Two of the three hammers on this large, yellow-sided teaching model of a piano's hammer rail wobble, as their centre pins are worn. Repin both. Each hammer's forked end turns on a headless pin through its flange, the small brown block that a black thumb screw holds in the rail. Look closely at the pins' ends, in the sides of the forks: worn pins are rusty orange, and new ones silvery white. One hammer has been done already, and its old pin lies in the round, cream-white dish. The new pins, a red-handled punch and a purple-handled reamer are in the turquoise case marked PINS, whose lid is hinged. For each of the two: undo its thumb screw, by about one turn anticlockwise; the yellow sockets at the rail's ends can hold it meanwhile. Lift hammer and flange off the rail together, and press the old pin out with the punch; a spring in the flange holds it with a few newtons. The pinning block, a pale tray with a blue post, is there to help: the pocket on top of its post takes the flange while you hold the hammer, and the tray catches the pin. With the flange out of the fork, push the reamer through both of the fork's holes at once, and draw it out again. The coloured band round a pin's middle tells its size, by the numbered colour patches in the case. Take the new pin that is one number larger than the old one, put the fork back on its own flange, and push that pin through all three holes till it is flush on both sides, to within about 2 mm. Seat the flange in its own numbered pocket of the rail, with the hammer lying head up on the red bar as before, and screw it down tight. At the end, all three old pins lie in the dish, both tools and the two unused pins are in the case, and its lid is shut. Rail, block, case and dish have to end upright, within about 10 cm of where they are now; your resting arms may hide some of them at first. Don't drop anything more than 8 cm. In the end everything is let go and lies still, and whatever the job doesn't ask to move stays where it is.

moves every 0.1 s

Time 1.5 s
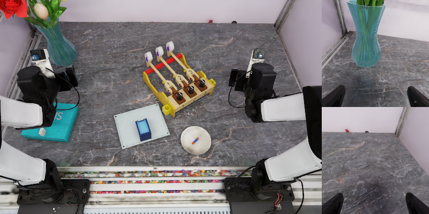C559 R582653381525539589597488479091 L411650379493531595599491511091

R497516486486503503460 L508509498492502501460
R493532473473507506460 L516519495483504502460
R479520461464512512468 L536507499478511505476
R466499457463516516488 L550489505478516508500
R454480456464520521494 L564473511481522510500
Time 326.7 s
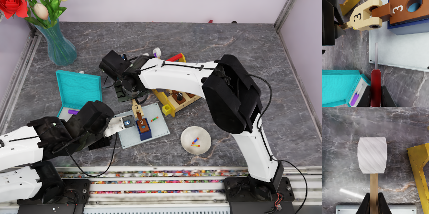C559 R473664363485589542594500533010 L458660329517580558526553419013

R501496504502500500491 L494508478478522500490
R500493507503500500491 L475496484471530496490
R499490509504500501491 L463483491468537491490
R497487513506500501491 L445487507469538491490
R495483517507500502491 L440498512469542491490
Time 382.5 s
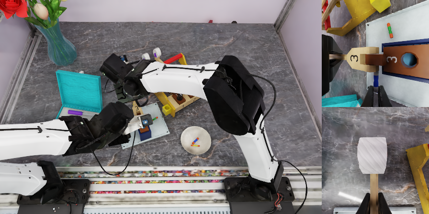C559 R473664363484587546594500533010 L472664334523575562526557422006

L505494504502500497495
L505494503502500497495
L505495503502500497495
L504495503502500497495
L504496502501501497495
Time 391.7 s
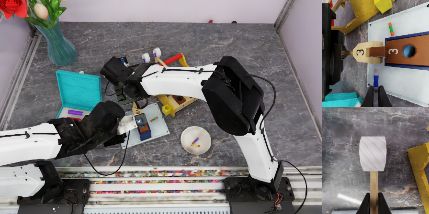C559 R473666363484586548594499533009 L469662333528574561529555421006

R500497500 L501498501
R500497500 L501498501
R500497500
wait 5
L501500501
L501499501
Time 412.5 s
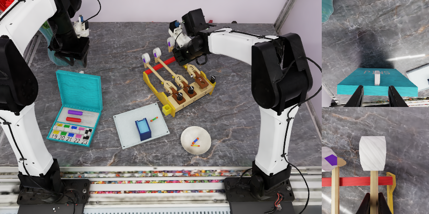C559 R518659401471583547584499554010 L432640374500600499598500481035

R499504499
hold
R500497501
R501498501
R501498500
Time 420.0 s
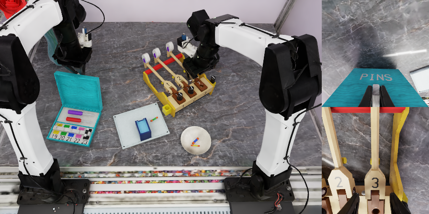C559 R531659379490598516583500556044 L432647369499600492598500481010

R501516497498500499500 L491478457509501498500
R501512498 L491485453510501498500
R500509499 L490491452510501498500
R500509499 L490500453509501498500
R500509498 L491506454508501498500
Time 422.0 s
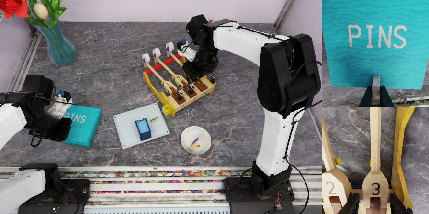C559 R531662378491599514583500556044 L423665321503599514598500481010

L499506499
L499505499
L499503499
L499502500
hold
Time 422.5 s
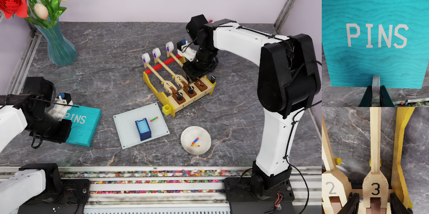C559 R531662378491599514583500556044 L423666321503599514598500481010

hold
hold
R500500500500500500492 L500501497498500500523
R501500501500500500492 L501501495497501499523
R501500501500500500484 L501493491495501499513
R501500501500500500484 L501485488494500500500
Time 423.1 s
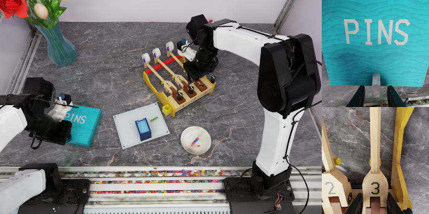C559 R532662378491599514583499556031 L422666319503599511598499480032

R501500500500500500484 L501468487494500500500
R499500500500500501484 L501454491496500500500
R499500500500500501492 L501439496
R499500500500500501492 L501433497499500500500
R500500500500500501492 L501443501501500500500
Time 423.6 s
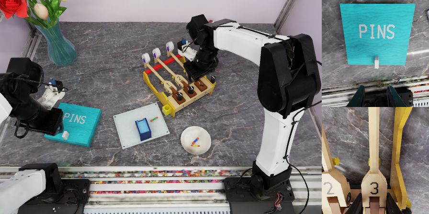C559 R532662378491599514583499556030 L422647320503599512598500480032

R500500500 L502457505503500500500
L502478500
L502489499
L502494499
L502494500
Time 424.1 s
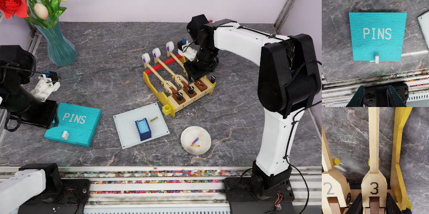C559 R532662378491599514583500556030 L422640320503599513598500480032

L502494501
L502494502
L502494502
L501496502
L501498501
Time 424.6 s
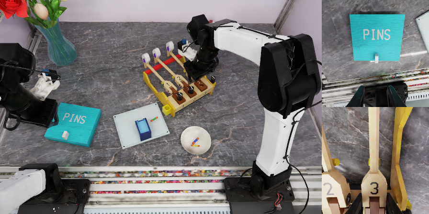C559 R532662378490599514583500556030 L422639321503599514598500480032

hold
hold
hold
hold
R500499499500500500514
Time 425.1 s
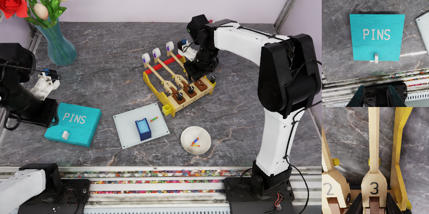C559 R532662378490599514583500556031 L422639321503599513598500481032

R500499499500500499511
R500499499500500500507
R499498500
R499498500
R499498500
R501491496498500499500
R504485492496499498500
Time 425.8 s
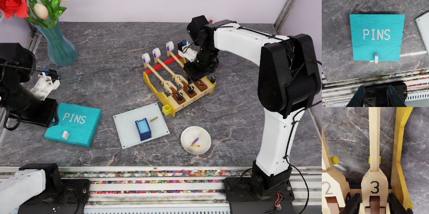C559 R532662378491599513583500556041 L423639321503599514598500481032

R506474493497495497500
R508466494498490496500
R516471498499477495500
R524480500499466493500
R533489499498458491500
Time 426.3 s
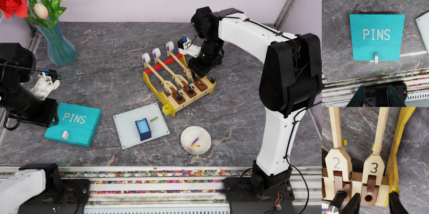C559 R537656376494600507569499572041 L423639321503599514598500481032

R536494498496453490500
R534496499496452491500
R531498500495454492500
R524501501496464494500
R517503502496474495500
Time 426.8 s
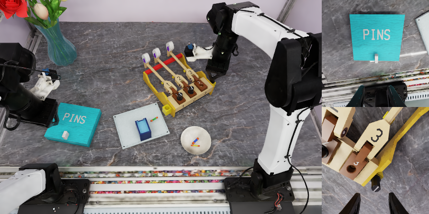C559 R548653377499600503527497596041 L423639321503599514598500481032

R509505502497484497500
R505506502497491497500
R504506501497495498500
R503505501498497498500
R503505501498499498500
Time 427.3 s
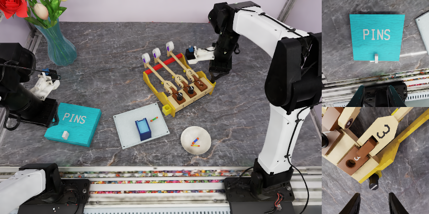C559 R549654377499600503517498599041 L423639321503599514598500481032

R503505501
R503504501
R502503500
hold
hold
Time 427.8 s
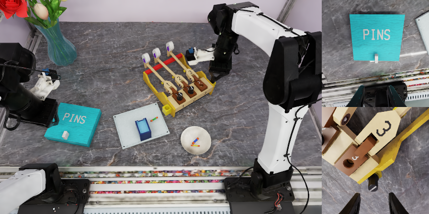C559 R550655377501600501516499599041 L423639321503599514598500481032

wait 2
R499502502501503500500
R498504504502507501500
R498509504502511501500
R498514503501515501500
R498518500500516501500
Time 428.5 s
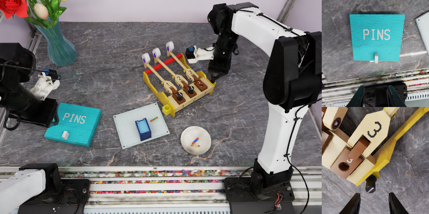C559 R550656378501600502525498597041 L423639321503599514598500481032

R498521497499517501500
R499520495498515500500
R499517495498512500500
R498512496499508500500
R499509496499505500500
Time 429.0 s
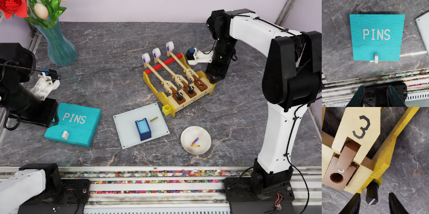C559 R550660377501600501538499592041 L423639321503599514598500481032

R499507497499503500492
R499506497499502500492
R498506497499502500484
R498506497499501500484
R499506497499501500484
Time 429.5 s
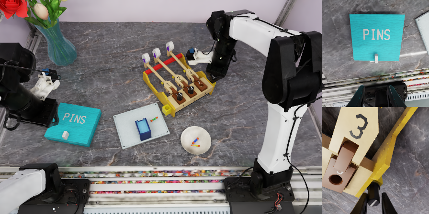C559 R550661377501600500540499592018 L423639321503599514598500481032

R499505498500501500487
R499503499500500501489
R499503499500500501489
R499503499500500500493
R499503499500500500493
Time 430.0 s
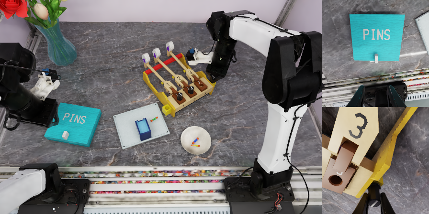C559 R550661377501600500541499591016 L423639321503599514598500481032

R499503499500500500493
R499503499
R499503499
R499503499
R499503499
R500503499
R499503499
R499503499
R499503499
R500503499
R500503499
R499503499
R499503499
R500499497499499500490
R501495494498499500490
R501489493497499500490
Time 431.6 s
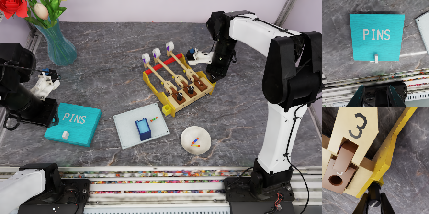C559 R550661377501600500541499591016 L423639321503599514598500481032

R502483491496499499490
R500472490496496499490
R499462488496492498490
R487458482497480496490
R474457476498469495490
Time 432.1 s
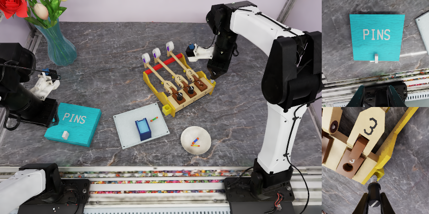C559 R549654376505600498534500594016 L423639321503599514598500481032

R468464478501467496490
R464468479501469501490
R470479480499478504490
R483486488500486504490
R489487491500492506490
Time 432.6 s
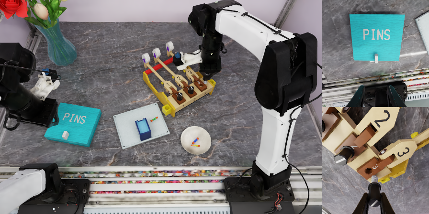C559 R541651372511599500507499600016 L423639321503599514598500481032

R489487491500494506490
R489486491501495506490
R489485491501496506490
R489485491500496506490
R489485491500496506490
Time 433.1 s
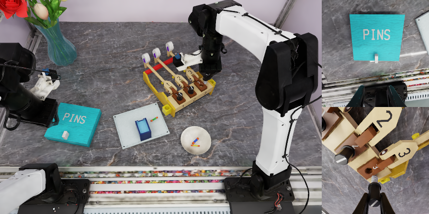C559 R541650372511599501505499600016 L423639321503599514598500481032

R489487492500496505490
R491490493499498505490
R493496495499499503490
R497501498
R499503499
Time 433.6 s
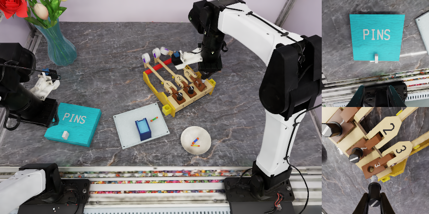C559 R539646370506600502502497600016 L423639321503599514598500481032

R499503500
R499503499
R499503499
R499504500
R499503500
R499503500
R500503500
R500504500
R500504500
R499506502499495507490
R498509503499489513490
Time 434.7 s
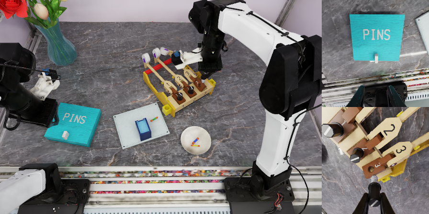C559 R539647370505600502501498600016 L423639321503599514598500481032

R500512502499483511490
R499511499499478508490
R494508496499473506490
R492506495499471506490
R491506494498471506490
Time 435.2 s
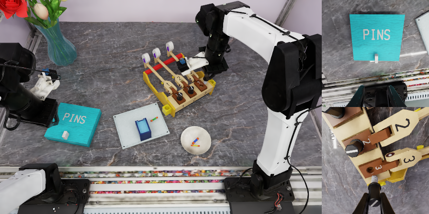C559 R542651372502600502476498597016 L423639321503599514598500481032

R491507493497472505490
R491507492497477505490
R492508492496481505490
R492508491496487505490
R492508491496492505490
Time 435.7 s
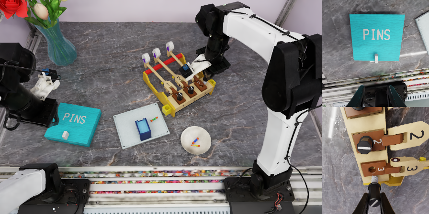C559 R542652372502600503455498589016 L423639321503599514598500481032

R492508491496495505490
R492508491496497505490
R492508491496497505490
R492508491496498505490
R492508491496498505490
